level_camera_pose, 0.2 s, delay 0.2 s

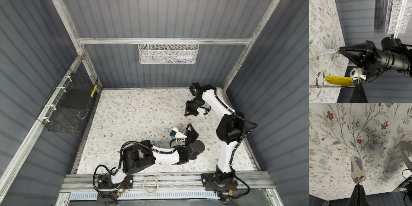R 218 764 483, -34 94 -10, -3 -12 -99, 2. L 213 712 372, 15 8 99, 8 -99 7, 2. Camera 900, 0 79 61, 100 0 0
R555691371466594490497488401002 L553678343515508599508401507002

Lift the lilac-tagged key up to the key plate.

R559704377498599487500487401000 L553678343515508599508401507000
